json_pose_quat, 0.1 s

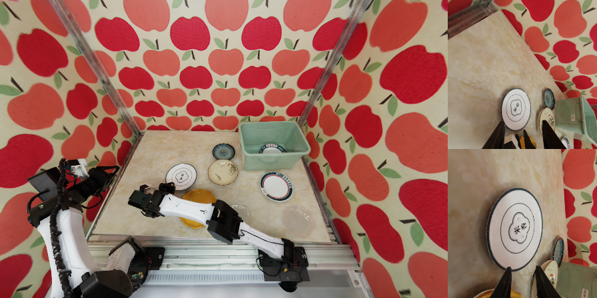R 279 205 95, 80 0 -60, 58 -26 77, 27. L 263 385 266, 86 -14 -49, 32 -60 73, 40. Camera -53 -54 793, 63 0 -77, 0 -100 0
{"right": {"position": [0.279, 0.205, 0.095], "rotation": [0.270, 0.710, 0.546, 0.353], "gripper": 0.027}, "left": {"position": [0.263, 0.385, 0.266], "rotation": [0.278, 0.789, 0.352, 0.420], "gripper": 0.040}}

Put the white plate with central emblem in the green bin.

{"right": {"position": [0.274, 0.216, 0.065], "rotation": [0.284, 0.692, 0.566, 0.347], "gripper": 0.026}}
